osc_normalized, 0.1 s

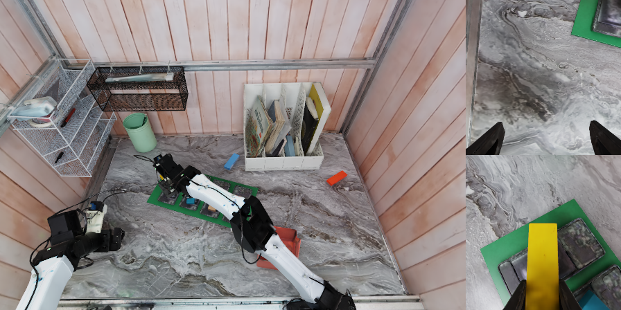R 465 156 76, 50 36 -78, 59 -81 0, 29. L 274 346 100, 56 -6 -82, -11 -99 0, 89. Camera -77 -55 889, 63 -4 -78, -9 -100 -2

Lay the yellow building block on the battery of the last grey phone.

[-0.008, -0.006, -0.063, -0.011, 0.006, 0.005, 0.66, 0.000, 0.000, 0.000, 0.000, 0.000, 0.000, -1.00]
